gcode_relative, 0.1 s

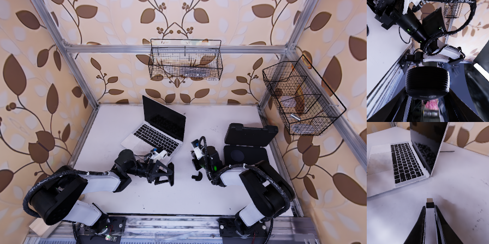R 328 -103 61, 71 46 -53, 56 -83 4, 13. L 154 7 190, -21 -98 -1, 2 -2 100, 57. Camera -130 -58 888, 63 2 -77, 1 -100 -1

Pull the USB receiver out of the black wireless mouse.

T1 G91 G1 X-1.8 Y-0.7 Z-10.5 A-0.5 B0.6 C0.0 S5.8
T2 G91 G1 X0.0 Y0.0 Z0.0 A-0.1 B-0.2 C0.0 S16.3
